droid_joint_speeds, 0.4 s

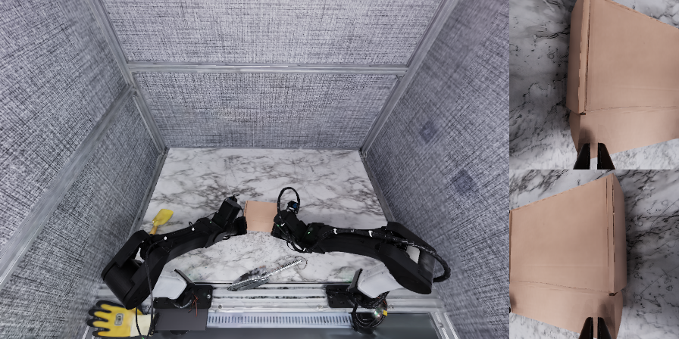R joints 55 87 39 -5 13 64, 241 -37 59, 54 33 -78, -10 -89 -45, 4. L joints -36 80 32 -6 6 -40, 249 98 53, 41 -44 -80, -7 -89 45, 7. Camera -129 60 881, 64 -1 -77, 0 -100 1

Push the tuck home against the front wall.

[0.00, 0.00, 0.00, 0.00, 0.00, 0.00, 0.96, 0.00, 0.00, 0.00, 0.00, 0.00, 0.00, 0.93]
